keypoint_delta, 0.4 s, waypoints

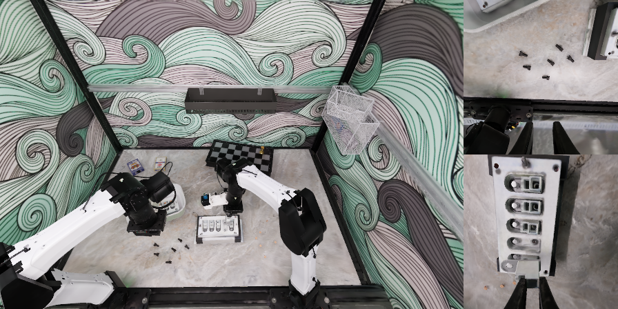R -3 732 389, -16 98 -11, -9 10 99, 13. L -243 654 278, -1 100 0, 100 1 4, 20. Camera 854, 1 72 69, 100 -1 0

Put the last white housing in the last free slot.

R496503489480499519485495493 L500500500495500500504500500
